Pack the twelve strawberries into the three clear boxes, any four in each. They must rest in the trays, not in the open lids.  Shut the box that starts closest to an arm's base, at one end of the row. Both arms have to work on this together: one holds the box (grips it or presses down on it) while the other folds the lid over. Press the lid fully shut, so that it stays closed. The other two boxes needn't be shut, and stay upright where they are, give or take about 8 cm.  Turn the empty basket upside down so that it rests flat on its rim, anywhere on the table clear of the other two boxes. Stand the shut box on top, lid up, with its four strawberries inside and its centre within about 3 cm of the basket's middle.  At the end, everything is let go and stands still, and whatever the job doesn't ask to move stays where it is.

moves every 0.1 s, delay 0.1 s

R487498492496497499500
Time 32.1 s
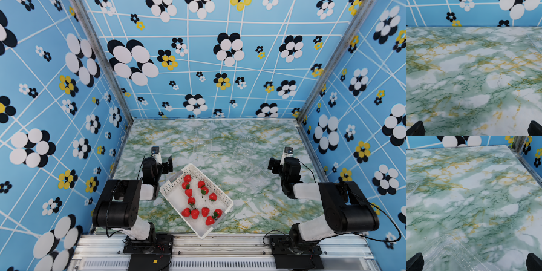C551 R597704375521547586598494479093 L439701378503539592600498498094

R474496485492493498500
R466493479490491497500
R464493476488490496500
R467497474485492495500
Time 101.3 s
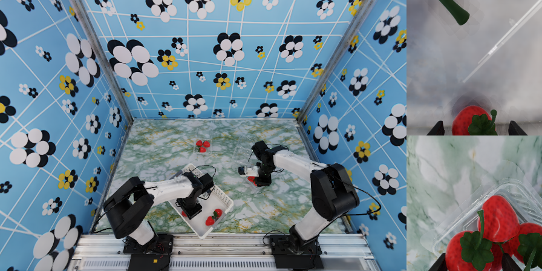C551 R565713348501600501516499599049 L477717313488599490564500423059

R497503500 L495508498499499502494
R497503499 L495508498499499502494
R498502499 L495507498499499502494
R498501500 L496505499499499501494
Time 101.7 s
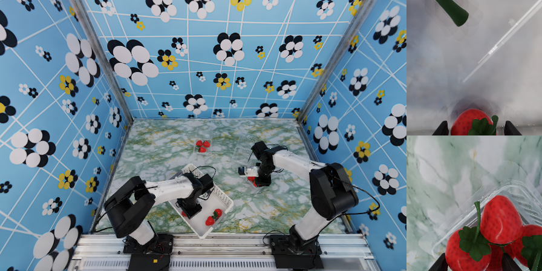C551 R565714348501600500516499599049 L477718312487599490564500423050

R498500500 L498502500500499500494
R498500500 L499500501500499500494
R498500500 L500500501500500500494
R498499500 L500499501500500500494
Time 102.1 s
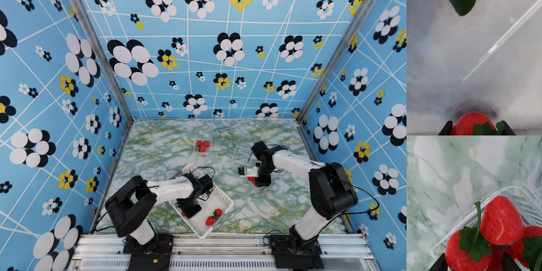C551 R565714348501600500516500599049 L476719312487598489564500423042

R498499500 L500499500500500500494
L500499500500500500494
L500499500500500500494
L500499500500500500494
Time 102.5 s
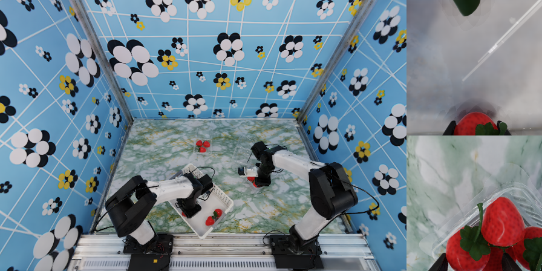C551 R564714348501600500515500599049 L476719312487598489564500423037

L500499500500500500494
L500499500500500500507
hold
R498484499 L503476503
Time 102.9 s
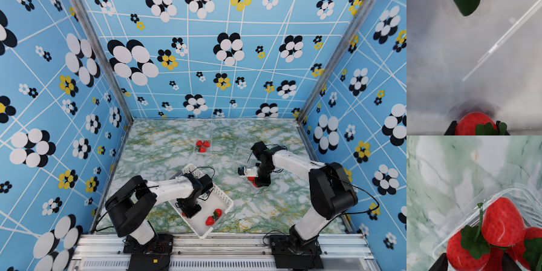C551 R564714348500600500515500599049 L476719312487598489564500423035

R497469498499501500500 L506453505
R492465494498503500500 L508441508502501498500
R489467488498505499500 L504441505503501498500
R488473481496507499500 L497449499501501500500
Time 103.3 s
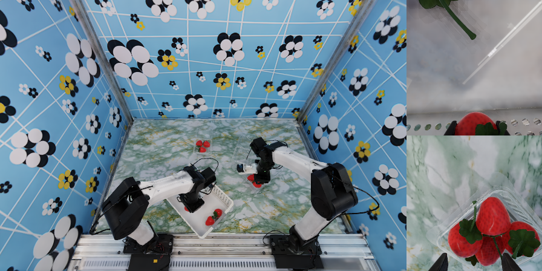C551 R562708349500600500514500599049 L480707316490599492564500423035

R493481483496507499500 L493467496
R490482482495510499500 L494470506501501501500
R484481479495513499500 L494470516502501500500
R482482480495512500500 L497470520504502499500
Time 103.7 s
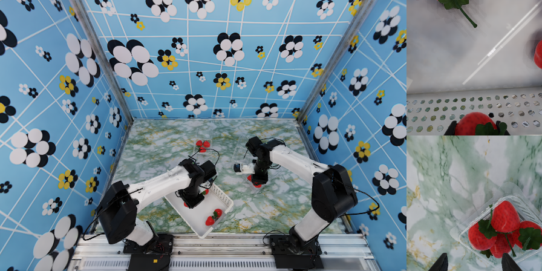C551 R557703344501600496518504598049 L480696317490599492565500424035

R482483479495513500500 L496478529505503499500
R484484479494514499500 L492489533504504500500
R482484478494514499500 L490494541504504500500
R488488484495511499500 L494496531503505500500
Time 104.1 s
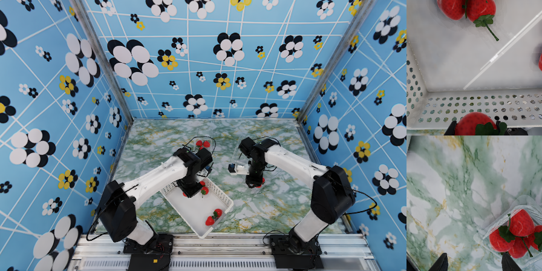C551 R551699340500600492525508597049 L479690325493600496566502425035

R489491484494512499500 L498496533504506498500
R487491483493512498500 L500496538505506497500
R481490480493512498500 L499496548506505497500
R486492484494510498500 L501496539506505497500
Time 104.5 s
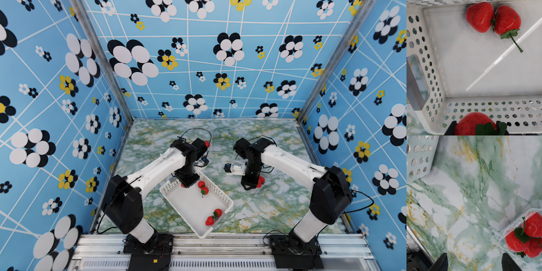C551 R544695335499599488533512594049 L476689337494600498566503425035

R486494483494511498500 L504497538506506497500
R485495483494512498500 L505496541506506497500
R478495480493513498500 L506496549507505496500
R484496485495511498500 L505498539506504497500
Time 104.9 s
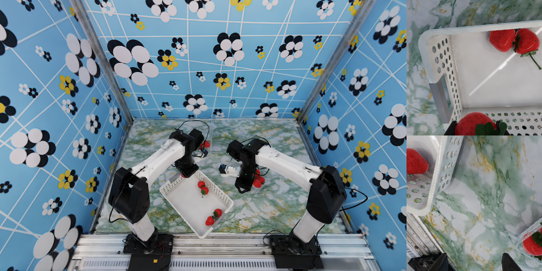C551 R537693330498599483539516591049 L475688348496600502565504424035

R483498485494512498504 L507498538506504497500
R482499484494512498500 L510498540506505497500
R476499482494512498500 L512497549507504496500
R481499485495510498500 L509499538506503497500
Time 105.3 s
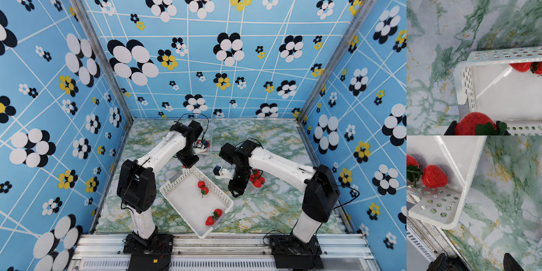C551 R532693326498598479545520587052 L476688358498600505564505423035

R481499486495511498500 L511500538505503497500
R479499485494512498500 L514500540505504497500
R474499483494512498500 L517501547506504496500
R480499486495511499500 L513502535504503497500
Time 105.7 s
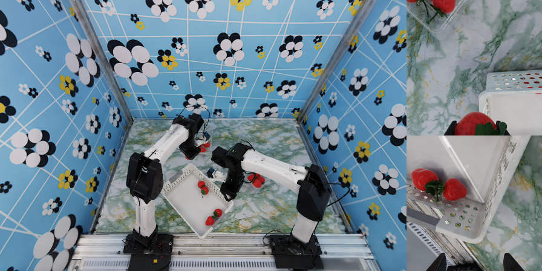C551 R523693321496597474551524583052 L479688372500599510563508423035

R480501486495511498505 L513506534504503496500
R479502486495512498505 L516509536505503496500
R474504485495512499500 L517512541505503495500
R479504487495510499500 L515511534504503496500
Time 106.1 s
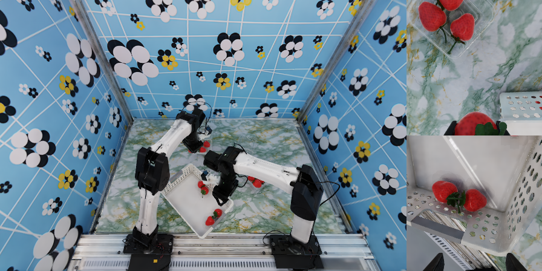C551 R515693316495595470557527577056 L482691383502599513563509423035

R481504491496510499500 L513511530505503496500
R482503494497510500500 L512509526505503496500
R483504494497509500500 L511509526505503496500
R485503494498507500500 L511509525505502496500
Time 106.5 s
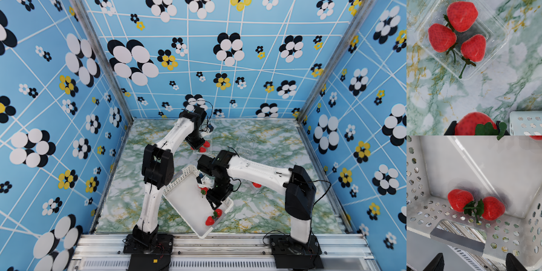C551 R510695312494594467562530572056 L485695390503599515562510423035

R487503496498506500500 L510508522504502496500
R489502497499506500500 L509505519504502496500
R491502498499505500500 L509504518504503496500
R492502499499505500500 L508504517504503497500
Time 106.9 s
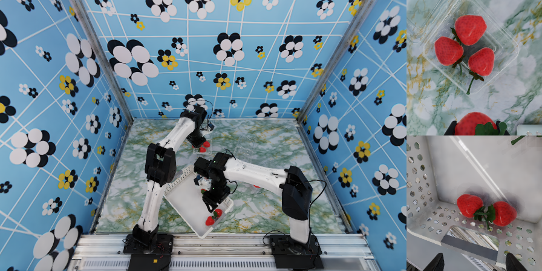C551 R506696310493593465565531569056 L486698395504599516563510423035

R491502499499505500500 L509505516504502497500
R491503499499504500500 L509505516504502497500
R493502499499504500500 L508504514503502497500
R495501500500503500500 L507502512503502497500
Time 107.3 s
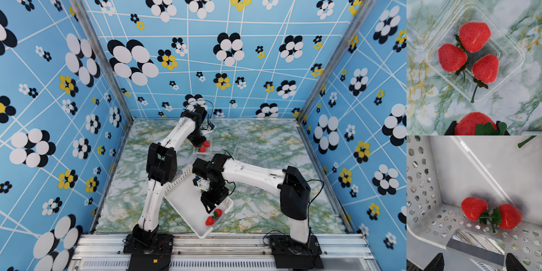C551 R505696309492593464567532567056 L486699397505598517562511423035

R497500501 L507501510503502497500
R497500501 L506500508503502497500
R497500502 L506500508503502497500
R497500502 L506500508503502498500
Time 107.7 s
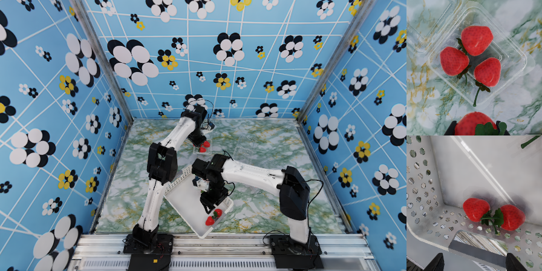C551 R504696309492593464567532567056 L486699398505598518562511423035

R498501502 L505501506502502498500
L504501505
L503501503
L502500502
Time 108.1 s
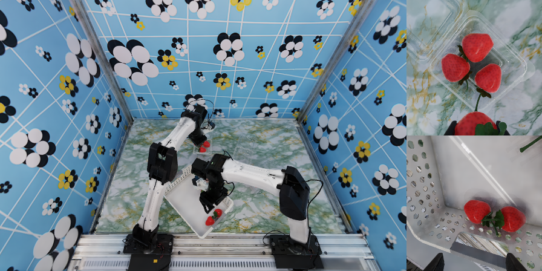C551 R503696310491593464568532566056 L488700399508598519561511422035

hold
hold
hold
hold
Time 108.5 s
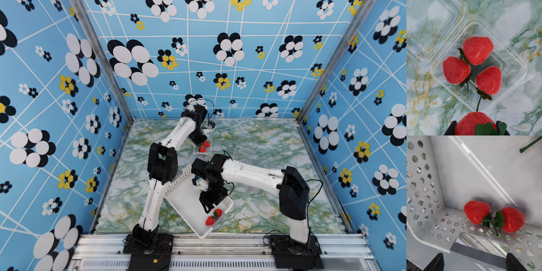C551 R503696310491593464568532566056 L488699400508598520561511422035

hold
R498514494 L506507501503501499500
R496527487 L513514503507502497500
R495537482500499499500 L518519503509503496500
R493540482 L524513505513504494500
R490541485 L533501512519505492500
